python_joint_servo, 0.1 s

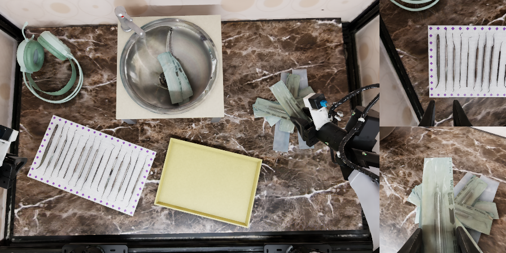R joints -14 99 57 -12 -33 -34, 418 -312 93, 59 42 -69, 54 -84 -5, 42. L joints 39 96 79 -64 16 58, 293 482 151, 30 -12 -95, -34 -94 1, 20. Camera 282 2 885, 13 1 -99, -1 -100 -2
right.servo_j([-0.236, 1.733, 0.990, -0.211, -0.581, -0.600])
right.gripper.move(0.042)
left.servo_j([0.686, 1.675, 1.381, -1.109, 0.286, 1.009])
left.gripper.move(0.020)

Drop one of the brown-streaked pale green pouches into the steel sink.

right.servo_j([-0.235, 1.716, 1.005, -0.195, -0.574, -0.604])
right.gripper.move(0.028)
left.gripper.move(0.021)
